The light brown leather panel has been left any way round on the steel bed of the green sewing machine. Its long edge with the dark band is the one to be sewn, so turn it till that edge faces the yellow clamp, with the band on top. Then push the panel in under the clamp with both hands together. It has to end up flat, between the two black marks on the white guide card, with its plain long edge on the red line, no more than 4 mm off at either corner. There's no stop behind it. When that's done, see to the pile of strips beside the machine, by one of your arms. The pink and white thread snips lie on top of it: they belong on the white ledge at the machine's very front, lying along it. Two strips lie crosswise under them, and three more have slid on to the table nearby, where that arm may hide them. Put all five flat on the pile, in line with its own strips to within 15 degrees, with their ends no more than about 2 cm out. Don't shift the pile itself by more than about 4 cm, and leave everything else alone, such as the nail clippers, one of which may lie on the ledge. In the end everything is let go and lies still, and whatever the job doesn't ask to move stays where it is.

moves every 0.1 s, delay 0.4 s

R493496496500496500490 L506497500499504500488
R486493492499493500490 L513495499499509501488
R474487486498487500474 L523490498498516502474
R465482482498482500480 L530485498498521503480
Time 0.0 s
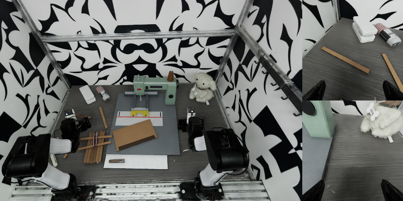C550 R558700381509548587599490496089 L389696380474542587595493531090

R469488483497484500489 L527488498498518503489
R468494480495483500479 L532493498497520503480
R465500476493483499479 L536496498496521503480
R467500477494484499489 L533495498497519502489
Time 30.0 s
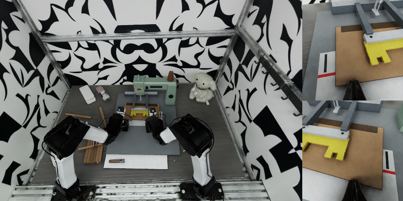C550 R500711385485559580598501517000 L457711388516557581598500480000

R506502505501503498500 L500503498
R506502505501503499500 L500503498
R505502505501502499500 L500503498
R505502505 L500503498
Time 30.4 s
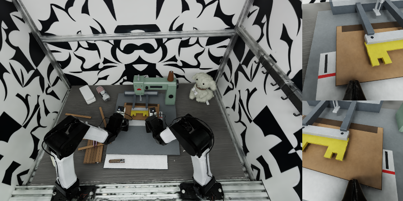C550 R501711385486559580599501517000 L456711389516557580598500480000

R505502504 L500503498
R504502504 L500503498
R504502504 L500503497
R504502504 L500503497
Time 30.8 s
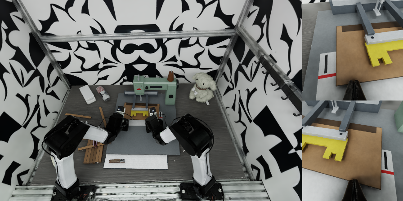C550 R501711385487558580599501516000 L456711389516557580598500480000

R504502504 L500503497
R504502504 L500503497
R504502504 L500503497
R504502504 L500503498
R504502504 L500503497
R504502504 L500503497
R504502505 L500503498
R504502506 L500503499
R503502508 L499503501
R503502510 L499503502
R502502511 L498503503
R500502511 L499503503
R499502511 L499503504
R498503511 L499503504
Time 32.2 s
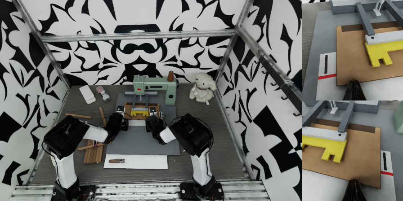C550 R501711386488558581599500515000 L456711389517558580598499480000

R497502511 L499503504
R496502510 L499503504
R495503509 L499503504
R495503508 L499503503
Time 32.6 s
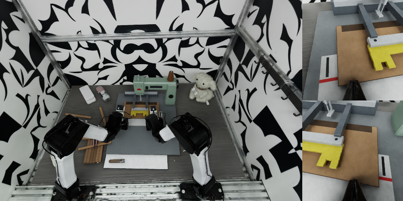C550 R502711389490558581599500513000 L456711391516558580598498481000

R495503506 L500504501
R496503504500497500500 L500504500
R495503503500497500500 L501504499
R495503502500497500500 L501504499
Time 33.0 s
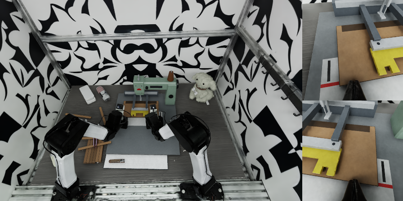C550 R502711391491558581599500512000 L455711392516558580598498481000

R495503502500497500500 L501503499
R495503502499496500500 L501504498
R495503502499496500500 L501503498
R495503502500497500500 L501504498
R495503502500497501500 L501504498
R495503502500497501500 L501504498
R495503502500497501500 L501503498
R495503502500497501500 L501504498
R495503502500497501500 L501503498
R495498499500497501500 L501498496
R495494497500497501500 L501493493
R495485496500497501500 L500481492
R495476495500497501500 L500470491
R498465493500496501514 L496461488498500501514
R498454494502496502505 L493454487498499499507
R505449492505493505508 L487451485496497497511
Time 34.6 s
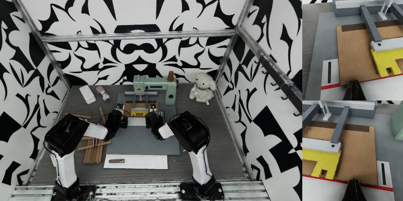C550 R502711392491558581599499511000 L455711393516558580598498481000

R509442493509490508500 L482450484495495495505
R507439499512490510506 L486454488497495494506
R504434503515488512511 L488458488496495493511
R501432504517486513511 L489460489496495492511
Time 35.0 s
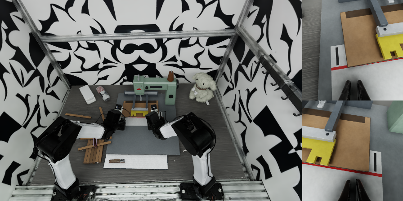C550 R506711386496566575599493512006 L450709386511570570598502482008

R503433502518486512506 L490458492498495492506
R505435502519485512514 L489457493499494492510
R506437501519484512514 L489459493498495492510
R506441501519484511507 L490462494499495492505
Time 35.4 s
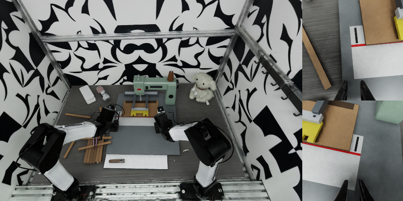C550 R516708379494572570598492516015 L441706377505580559599502488018

R507444500519484510523 L488465494498495492509
R508447500520482510523 L488468492498495493509
R508450500520483509512 L489469495499495493505
R507452501520482508522 L490471496500496494509
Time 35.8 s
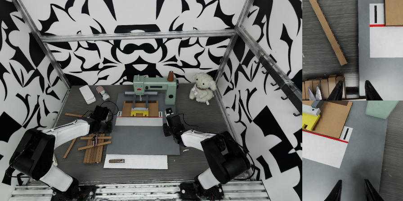C550 R526703372487573568597496523033 L433705368501590544600500497033

R503454503521482507522 L492472500501497494509
R502455506522483506512 L493473503503497494505
R499456508522484505500 L496474508506499495500
R496455513523485504500 L500474512509500495500
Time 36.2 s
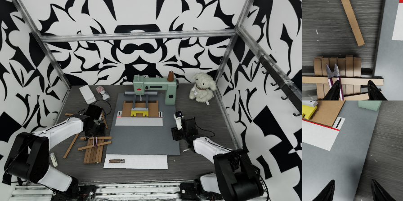C550 R537702364480573565596501529056 L424704360499596528600499506041

R495455516523487503512 L502474515510501496506
R495455517523488502512 L502474518511501496506
R496455518523489502507 L502474520512502496500
R497456519524490502500 L502475521513502497500
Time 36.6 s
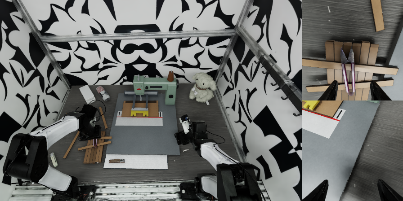C550 R543702358472573562593506536077 L418704353499599514599499513050

R498457519523490501500 L502476521513502497500
R498457519523490501500 L502476522513502497500
R497456521524491500500 L503476523514502497500
R495455524524492500500 L505476526515503497500
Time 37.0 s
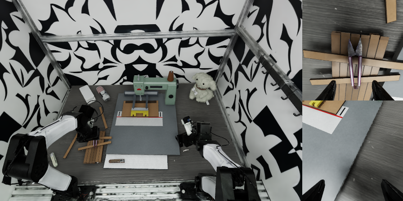C550 R545702355467572560591508541089 L416704349500600508599499516055

R494456525524492500500 L506477527516503497500
R494457525523493500500 L507477528516503498500
R495457526524494499500 L507477529516503498500
R495457526523494499500 L507476529517503498500
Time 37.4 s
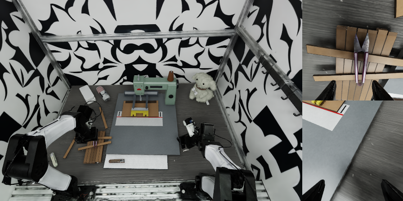C550 R547702353464572559590510543089 L414704347500600503598499518055

R496460526522495499500 L507477529517503498500
R498466524519497499500 L506480526515503498500
R500472522516498499500 L505485522512502498500
R501476519513499499500 L504493514507502499500
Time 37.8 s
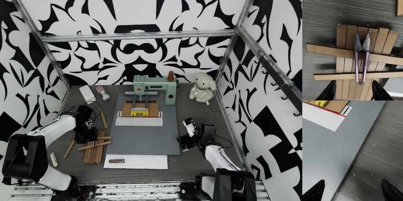C550 R546701353461570560588509546089 L414703347500600503598499518055

R502481516511500499500 L503498507504501499500
R501487511507500499500 L502500503
R501493507504501499500
R501497503
